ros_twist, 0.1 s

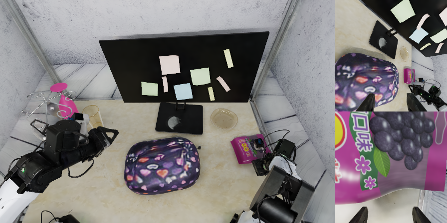R 272 -484 36, 41 -15 -90, 15 -96 23, 54. L 251 138 332, 72 -47 -51, 10 -66 74, 39. Camera -119 -67 888, 65 1 -76, -1 -100 -3

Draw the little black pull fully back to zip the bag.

right_twist: {linear: {x: 0.034, y: 0.015, z: 0.002}, angular: {x: 0.01, y: -0.02, z: 0.02}}
right_gripper: {position: 0.055}
left_twist: {linear: {x: 0.000, y: 0.000, z: 0.000}, angular: {x: 0.00, y: 0.00, z: 0.00}}
left_gripper: {position: 0.040}
